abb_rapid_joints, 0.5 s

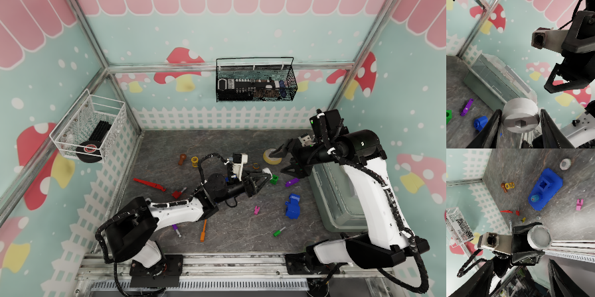R joints 17 82 111 -88 -31 59, 241 -138 367, 28 62 -73, -44 -60 -67, 63. L joints -55 90 46 52 15 -43, 239 -104 292, 34 -93 15, -74 -17 65, 43. Camera -115 47 883, 63 -1 -78, -1 -100 0
T_ROB_R: MoveAbsJ [17.0,81.7,111.1,-88.5,-31.1,59.2], vmax, fine, tool0;
T_ROB_R: g_MoveTo 63.0;
T_ROB_L: MoveAbsJ [-54.9,89.8,46.1,51.9,15.5,-43.3], vmax, fine, tool0;
T_ROB_L: g_MoveTo 43.3;

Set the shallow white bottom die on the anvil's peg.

T_ROB_R: MoveAbsJ [18.5,79.7,109.2,-84.3,-29.3,65.9], vmax, fine, tool0;
T_ROB_R: g_MoveTo 63.6;
T_ROB_L: MoveAbsJ [-53.4,94.4,47.0,70.1,15.1,-46.5], vmax, fine, tool0;
T_ROB_L: g_MoveTo 31.3;
